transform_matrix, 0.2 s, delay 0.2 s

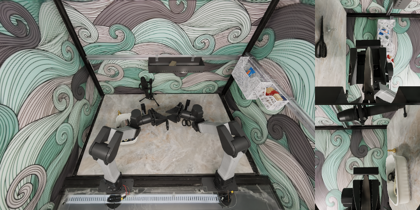R 365 -6 197, 35 94 -2, -3 -1 -100, 56. L 330 7 197, 34 -94 -1, 1 -1 100, 23. Camera -124 62 878, 65 -1 -76, -1 -100 0
right matrix: 0.937 -0.030 0.347 0.365 -0.348 -0.006 0.938 -0.006 -0.026 -1.000 -0.016 0.197; gripper: 0.056
left matrix: 0.941 0.013 0.339 0.330 0.339 -0.008 -0.941 0.007 -0.010 1.000 -0.012 0.197; gripper: 0.023

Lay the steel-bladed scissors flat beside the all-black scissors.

right matrix: 0.940 -0.028 0.341 0.362 -0.341 -0.008 0.940 0.000 -0.023 -1.000 -0.017 0.197; gripper: 0.000
left matrix: 0.941 0.014 0.339 0.330 0.339 -0.009 -0.941 0.007 -0.010 1.000 -0.013 0.197; gripper: 0.000
